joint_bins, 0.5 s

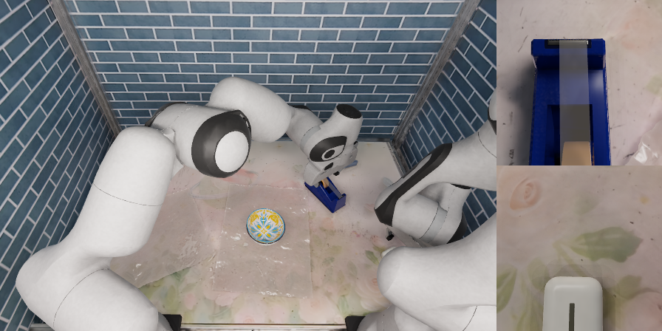R joints -31 8 9 -172 10 170 -105, 244 -407 56, -12 10 -99, 88 47 -6, 62. L joints -29 50 -24 -86 24 131 130, 470 -222 97, -1 0 -100, -55 83 1, 76. Camera -142 41 863, 65 0 -76, 1 -100 0

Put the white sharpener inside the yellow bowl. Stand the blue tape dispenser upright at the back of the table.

126 163 130 132 129 159 127 176 125 143 132 135 133 136 126 233
